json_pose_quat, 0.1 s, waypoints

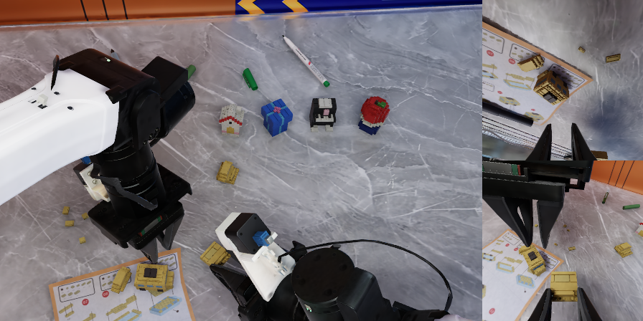R 238 19 86, 58 70 -42, 77 -64 0, 26. L 262 106 83, -23 -13 -97, 73 -68 -8, 20. Camera -13 17 703, 54 -2 -84, -1 -100 2
{"right": {"position": [0.238, 0.019, 0.086], "rotation": [0.229, -0.762, -0.360, -0.487], "gripper": 0.026}, "left": {"position": [0.262, 0.106, 0.083], "rotation": [0.015, 0.908, 0.398, -0.131], "gripper": 0.020}}

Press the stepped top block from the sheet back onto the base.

{"right": {"rotation": [0.226, -0.764, -0.356, -0.489], "gripper": 0.000}, "left": {"position": [0.264, 0.121, 0.083], "rotation": [0.044, 0.878, 0.464, -0.109]}}
